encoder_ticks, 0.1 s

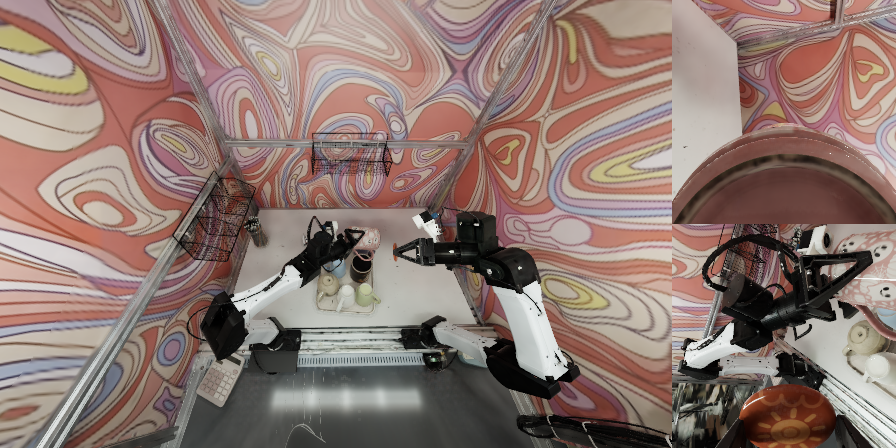R joints 22 61 96 -71 -46 33, 154 -117 438, 25 88 -41, 36 -48 -80, 53. L joints -43 74 53 11 11 -77, 294 -20 306, 56 -81 -18, -5 -25 97, 87. Camera -121 71 903, 63 -1 -77, -1 -100 1
2298,2741,3139,1235,1528,2422,53,1554,2890,2648,2179,2178,1176,87

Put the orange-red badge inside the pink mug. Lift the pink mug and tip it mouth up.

2303,2738,3148,1258,1516,2430,11,1543,2834,2553,2440,2238,1074,45
